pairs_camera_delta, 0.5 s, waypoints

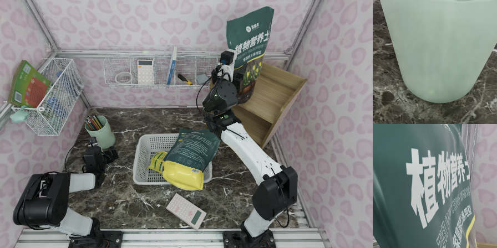R 176 -206 646, 52 -80 29, 83 40 -38, 47. L -421 134 942, -29 -35 89, 93 -31 18, 94. Camera 883, 0 -63 -77

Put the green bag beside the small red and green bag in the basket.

R: position x=-13 y=+35 z=-80 rotation rx=+7.9 ry=-11.7 rz=+1.3 grip=-46 | L: position x=+0 y=+0 z=+0 rotation rx=+0.0 ry=+0.0 rz=+0.1
